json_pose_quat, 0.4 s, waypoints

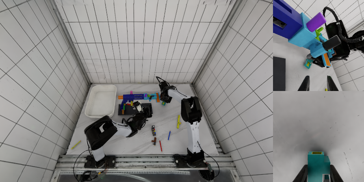R 488 -211 40, 29 -17 -94, -50 -86 0, 32. L 333 -36 179, 87 -48 -10, -25 -61 75, 22. Camera -120 61 893, 65 0 -76, 0 -100 0
{"right": {"position": [0.488, -0.211, 0.040], "rotation": [0.046, 0.951, -0.257, 0.165], "gripper": 0.032}, "left": {"position": [0.333, -0.036, 0.179], "rotation": [0.424, 0.729, 0.129, 0.522], "gripper": 0.022}}

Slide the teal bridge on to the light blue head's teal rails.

{"right": {"position": [0.489, -0.211, 0.057], "rotation": [0.043, 0.951, -0.256, 0.168], "gripper": 0.000}, "left": {"gripper": 0.021}}
